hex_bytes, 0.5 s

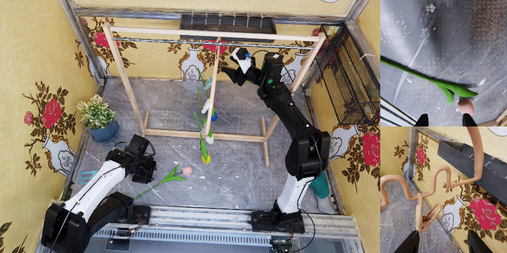R 157 632 689, -74 14 66, 61 -29 74, 53. L -146 899 334, 34 93 13, 18 -20 96, 35. Camera 981, 1 85 53, 100 -1 0

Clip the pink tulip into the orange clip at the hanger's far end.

80080080080080080069086475B81588E86B71F9B8
